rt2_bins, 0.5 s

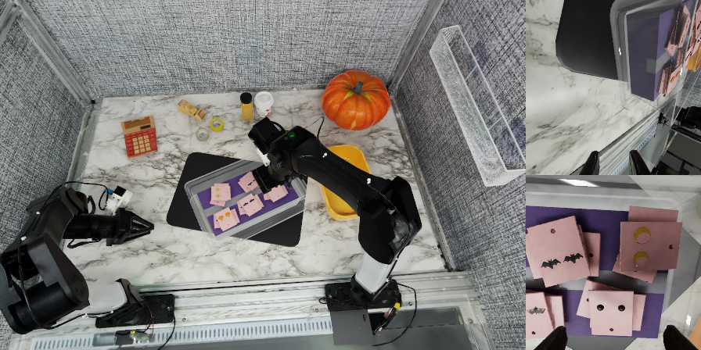R 307 -87 124, 19 8 -98, 43 -90 1, 70. L 194 266 101, 12 -76 -64, 12 -63 77, 24. Camera -87 -25 889, 47 -3 -88, -6 -100 0

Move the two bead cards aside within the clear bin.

0 129 128 118 129 130 123 57 128 128 128 128 128 128 187
